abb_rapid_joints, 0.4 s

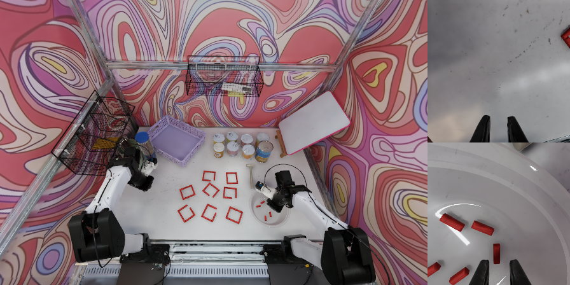R joints 6 70 34 -41 -4 -48, 217 -271 42, 23 9 -97, 78 -61 13, 18. L joints 8 80 62 -63 4 29, 260 326 123, 15 -6 -99, -36 -93 0, 18. Camera -101 17 896, 63 0 -78, 0 -100 1
T_ROB_R: MoveAbsJ [5.6,69.6,33.9,-40.7,-4.0,-47.5], vmax, fine, tool0;
T_ROB_R: g_MoveTo 18.2;
T_ROB_L: MoveAbsJ [7.6,80.3,61.5,-63.4,4.4,28.8], vmax, fine, tool0;
T_ROB_L: g_MoveTo 18.4;

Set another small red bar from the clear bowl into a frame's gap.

T_ROB_R: MoveAbsJ [5.5,71.7,31.5,-36.0,-4.0,-47.6], vmax, fine, tool0;
T_ROB_R: g_MoveTo 18.3;
T_ROB_L: MoveAbsJ [7.6,80.3,61.5,-63.4,4.5,28.8], vmax, fine, tool0;
T_ROB_L: g_MoveTo 19.0;
